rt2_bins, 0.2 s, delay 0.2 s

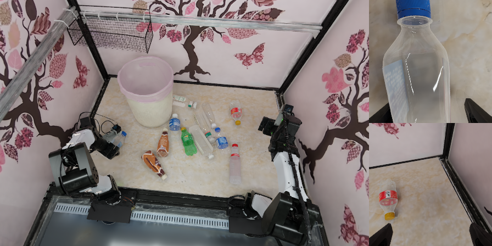R 349 -397 208, 84 -22 -49, -25 -97 0, 89. L 221 377 35, 23 -12 -97, -49 -87 0, 80. Camera -156 -14 935, 54 3 -84, 9 -100 2

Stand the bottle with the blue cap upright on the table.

0 128 128 128 128 128 128 0 135 125 128 134 142 129 25
